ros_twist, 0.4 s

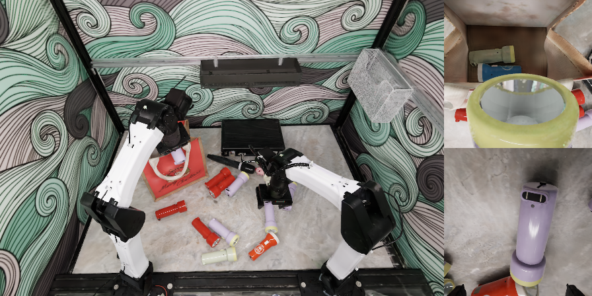R 234 -129 102, -8 10 -99, 3 -99 -10, 71. L 354 198 304, 43 13 -89, 48 -87 10, 35. Camera -161 25 879, 66 2 -75, -1 -100 -3

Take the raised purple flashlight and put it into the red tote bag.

right_twist: {linear: {x: -0.010, y: -0.013, z: -0.017}, angular: {x: -0.16, y: -0.06, z: -0.10}}
right_gripper: {position: 0.072}
left_twist: {linear: {x: -0.001, y: 0.001, z: -0.003}, angular: {x: 0.01, y: 0.01, z: 0.01}}
left_gripper: {position: 0.018}
